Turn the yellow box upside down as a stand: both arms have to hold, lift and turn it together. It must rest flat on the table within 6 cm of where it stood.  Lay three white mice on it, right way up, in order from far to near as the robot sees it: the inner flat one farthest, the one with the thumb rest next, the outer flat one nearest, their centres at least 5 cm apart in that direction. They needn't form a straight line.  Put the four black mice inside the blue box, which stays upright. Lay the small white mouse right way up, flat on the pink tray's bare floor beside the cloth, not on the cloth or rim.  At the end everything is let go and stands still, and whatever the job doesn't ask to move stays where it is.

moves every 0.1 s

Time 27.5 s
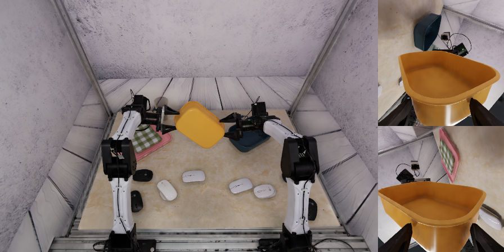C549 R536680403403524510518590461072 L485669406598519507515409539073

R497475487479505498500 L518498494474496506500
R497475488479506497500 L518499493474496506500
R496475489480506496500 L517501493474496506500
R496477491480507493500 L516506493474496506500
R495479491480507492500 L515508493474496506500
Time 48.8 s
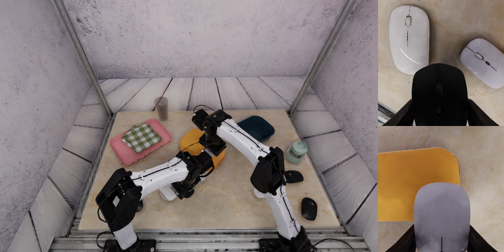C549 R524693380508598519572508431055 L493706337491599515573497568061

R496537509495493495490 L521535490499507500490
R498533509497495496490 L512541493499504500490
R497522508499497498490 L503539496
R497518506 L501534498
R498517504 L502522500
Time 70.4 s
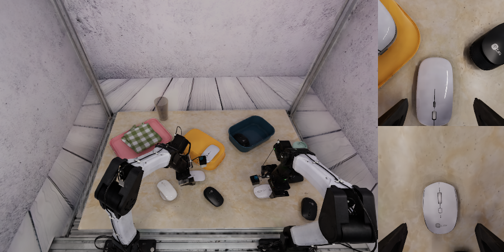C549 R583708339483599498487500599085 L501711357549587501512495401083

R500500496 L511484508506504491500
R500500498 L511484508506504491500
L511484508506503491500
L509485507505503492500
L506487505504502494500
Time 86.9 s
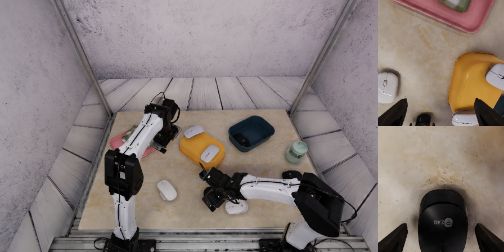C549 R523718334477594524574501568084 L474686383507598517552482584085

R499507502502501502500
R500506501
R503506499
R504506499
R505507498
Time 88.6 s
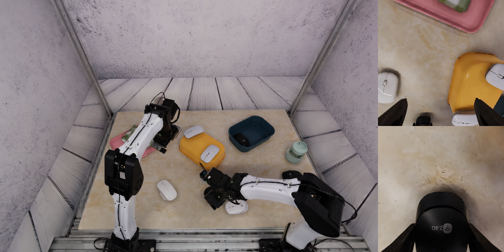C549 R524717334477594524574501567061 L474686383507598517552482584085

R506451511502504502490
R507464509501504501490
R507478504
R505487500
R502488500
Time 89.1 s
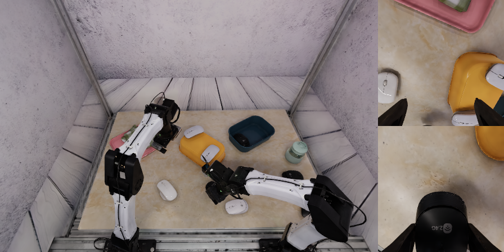C549 R525709336478594525577500564061 L474686383507598517552482584085

R500487502
R498487503
R498487503
R498490503
R499494501
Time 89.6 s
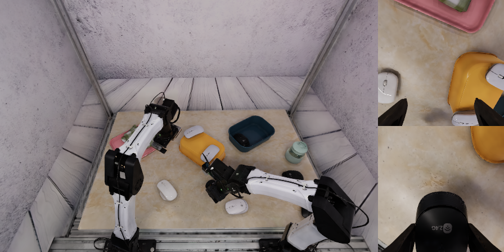C549 R525706337477594526577501564061 L474686383507598517552482584085

hold
hold
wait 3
R501496507 L500503494500502501500
R503491514 L501506489501503503500
R505486521 L501513475501506506500
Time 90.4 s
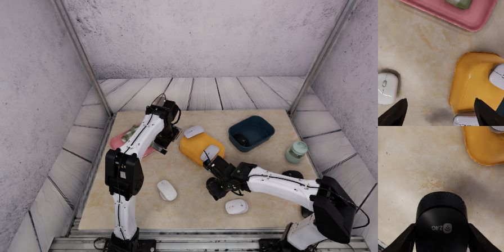C549 R526703340477593528578501562061 L474689381506599515553484583085

R505486523500499499490 L499513464502508509500
R505491517499497498490 L497505467505508509500
R507492519497497496490 L495502470508508509500
R510493522496497495490 L493506471508509510500
R511492525496497496490 L492511469507509511500
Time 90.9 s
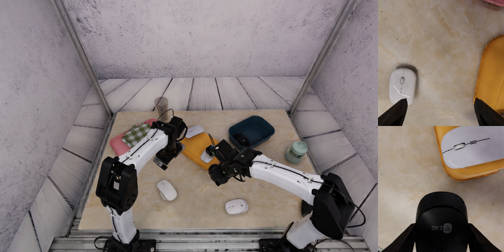C549 R529694352478592532581499559061 L475696365497599514564491577085

R514491525497497496490 L491512469507509511500
R517491524496496496490 L490512470508509510500
R518492525496496496490 L488512470508508510500
R519492526496496497490 L487511471509508510500
R520493525495496497490 L487512473509508510500
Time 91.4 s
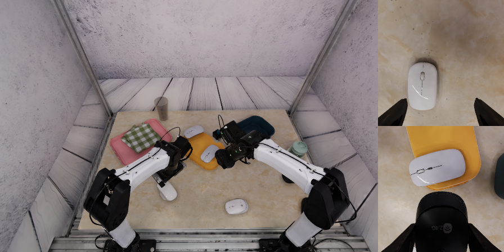C549 R537686366481592534582496557061 L474703350488597519574496567085

R519494524495496497490 L486512474509507510500
R521496525495496497490 L487508481508505508500
R522498524495496497490 L488504488507503506500
R523499523495496497490 L489502493507502505500
R524501524495496498490 L490500496506501504500
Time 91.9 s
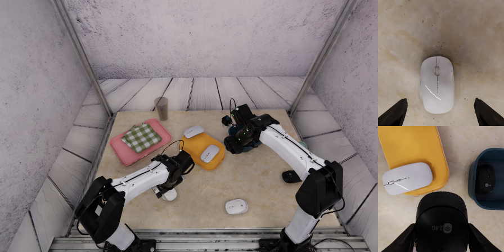C549 R548679379484592535584494555061 L471708343483595525580498560085

R525502524496495498490 L492499497505500503500
R525503524496495499490 L492497500504499502500
R525507525496496499490 L492497500503498502500
R525509526496496499490 L492497499503499502500
R524512526496496499490 L492497499503499502500
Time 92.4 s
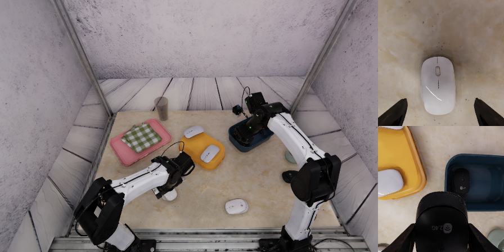C549 R561675391487592536585492553061 L471708343483595527580498560085

R524517526496496499490 L493497499502499502500
R524519526496496499490 L495498499
R523521526496496500490 L497500499
R522526528496496500490 L497501499
R520531528497496501490 L498501498
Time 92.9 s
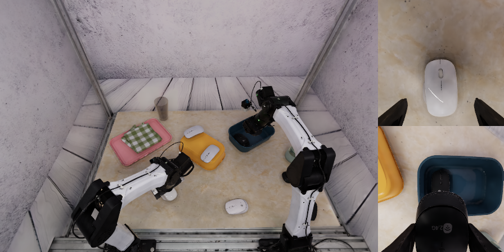C549 R574678403490593536586490551061 L470707343481594528579498561085

R518534527497496501490 L499500498
R517536528498496501490
R517536531499496501490
R517535532500496501490
R518537530501496501490
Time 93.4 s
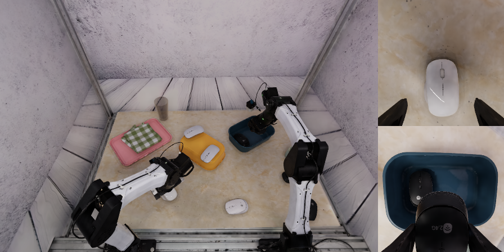C549 R584689412492593535586489550061 L469707342481594528579498561085

R518539528501497501490
R518540527500497501490
R517542527501497502490
R517544527501497502490
R517545524500497502490
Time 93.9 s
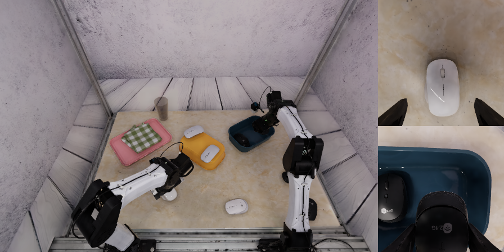C549 R594701421494593535587487548061 L469707342481594528579499561085

R512546522500496502490
R506548520501496502490
R499543514500496502490
R494539511500496502490
R493533506499496503490
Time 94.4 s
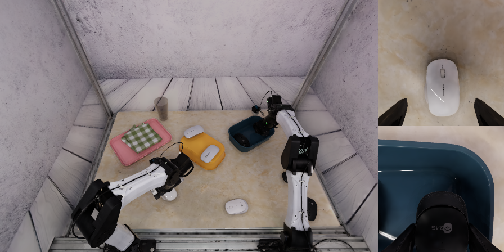C549 R598710427495593537587485548061 L469707342481594528579499561085

R492529502498496503490
R492525500498496503490
R492525498497496503490
R492525497497496503490
R492523498497496503490
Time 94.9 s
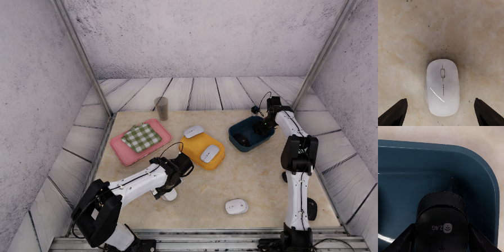C549 R598713427494592538586486549061 L469707342481594528579499561085

R493521498497497502490
R495514499498498502490
R497507499
R499500500500500500514
R500498500500500500509
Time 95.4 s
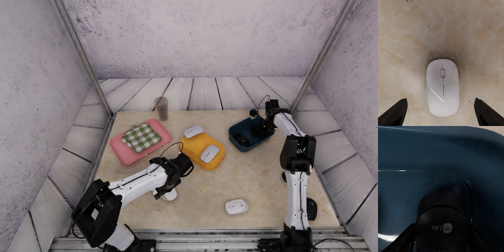C549 R596718427491593536585489551066 L469707342481594528579499561085

R501498500500500500508
R501498499
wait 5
R501492498
R502486496
R503472493
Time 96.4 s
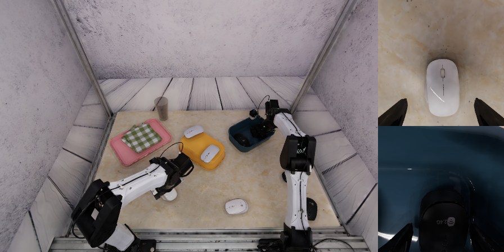C549 R596718426491594534585490551070 L469707342481594528579498561085

R504458492
R505445490504501499509
R507435488505501499509
R509431484505503500512
R510436480504505500507
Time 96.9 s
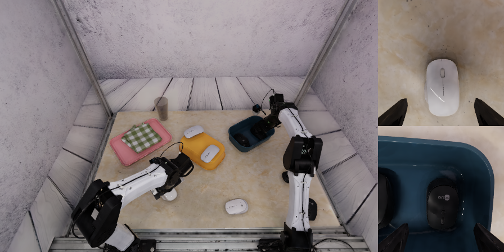C549 R597703422491593535585489551083 L469707342481594528579498561085

R511444476502508501500
R510448472501511501500
R511453467499516502500
R513459462497520502500
R516467461496525503500
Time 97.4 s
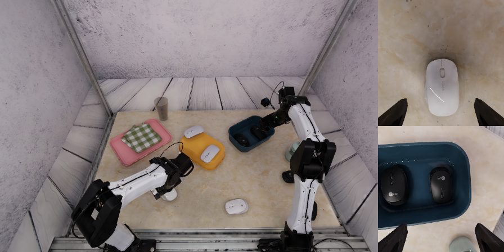C549 R600687413493593537592491539085 L469707342481594528579498561085

R518473461495528503500
R519481463495530502500
R518486466496531502500
R518491468496532502500
R518492470497532501500
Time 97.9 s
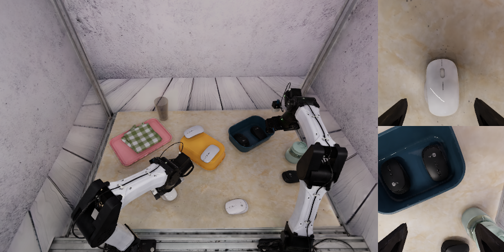C549 R604684401499595531600498509085 L469707342481594528579498561085

R519492472498533500500
R519493471499533500500
R519494471500533499500
R519495472500533499500
R520495475502533498500
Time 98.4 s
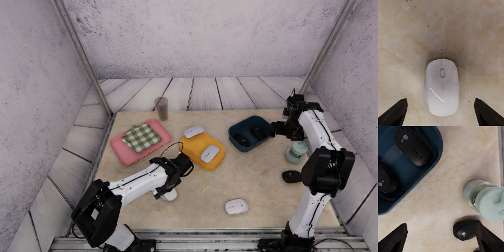C549 R608686390506597524597500474085 L469707342481594528579498561085

R520496477502533498500
R520498476503533497500
R520498477503533496500
R520499476504533496500
R521499477504533495500
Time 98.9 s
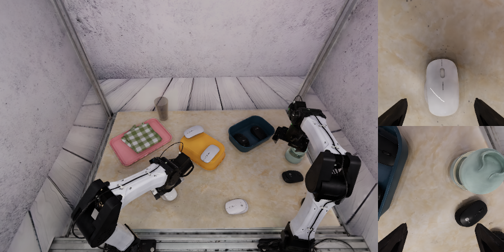C549 R612689381513598517581499442085 L469707342481594528579498561085

R522501476504533494500
R522502476505533494500
R521503476505533493500
R521504476505533493500
R521504476506533492500
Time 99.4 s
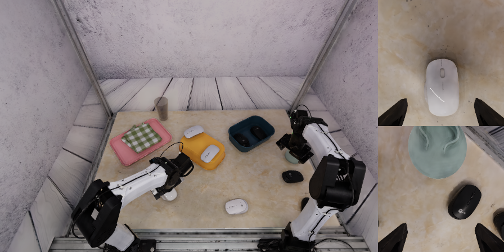C549 R616695371521597511556498417085 L469707342481594528579498561085

R521506475506533492500
R521507474506533491500
R521507475506532491500
R518503483506524492500
R517503486505520492500
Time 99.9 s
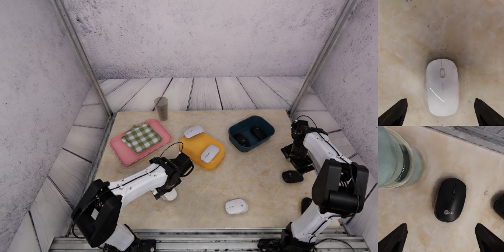C549 R620701362526596505526498403085 L469707342481594528579498561085

R515503488505517492500
R514504487504516492500
R514503487504514492500
R513500490504512492500
R512499493503509492500
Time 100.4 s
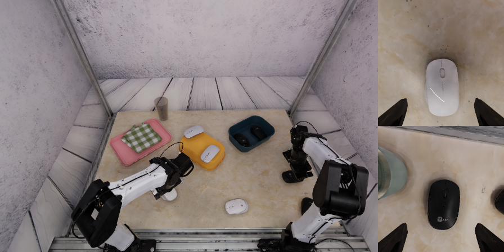C549 R621706359529596503512499401085 L469707342481594528579498561085

R511499495503507493500
R511500496502505493500
R510502495501504494500
R510501495501504494500
R510499495501503494500
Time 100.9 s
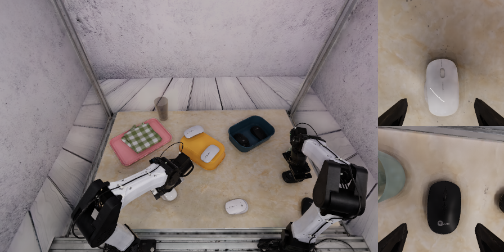C549 R621708359530595504510501401085 L469707342481594528579498561085

R510497495500503494500
R510496495500503494500
R510495495500503494500
R510495495500503494500
R508496495500503495500
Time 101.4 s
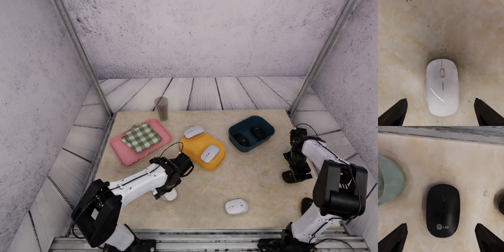C549 R623708358533594504509501400085 L469707342481594528579498561085

R506496496500502496500
R503496498
R501497499
hold
hold
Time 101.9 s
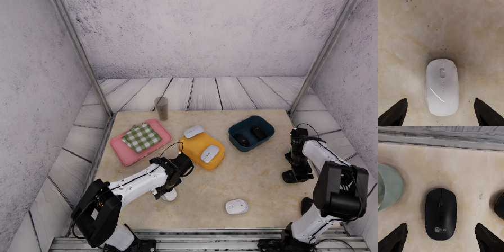C549 R624707358536593504507501400085 L469707342481594528579498561085

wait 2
R499506501 L500506501500499500500
R499511501500501501500 L501511501500498500500
R499521501 L501521501
R499529502500502501500 L500531500
R499534503 L498538498
R499535504 L498538498
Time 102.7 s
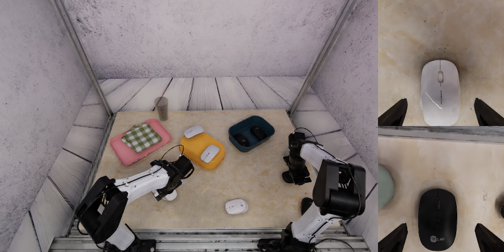C549 R624714357536593503505501400085 L470713343481594528579498562085

R500527505 L499528499
R500520505 L500521500
R500513505 L499514499
R499511503 L498512498
R499510501 L496511496
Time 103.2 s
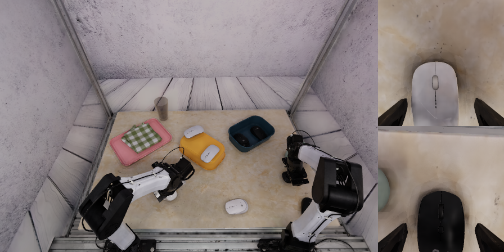C549 R624717358536593505505503400085 L471717344482594530578495562085

R499510500 L495511495498499502500
R498510499 L494511494498499502500
R498510499 L494512494497499502500
R498508499498500501460 L495509494497499502460
R499504500499500501460 L498505498499500501460
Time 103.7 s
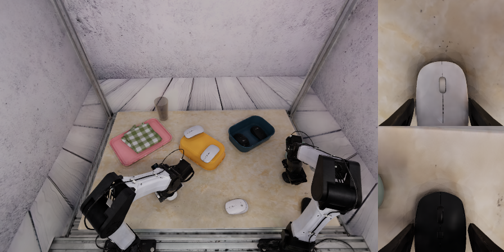C549 R624719358536593503505501400064 L470719343481594528578497562065

R499501500500500501460 L499502499500500500460
R499501500500500501460 L499502499500500500460
R499501500500500501460 L499501499500500500460
R499501500500500501460 L499502499500500500460
R499496500 L499496499
R499491500 L499492499
R497478501500499500490 L498479500
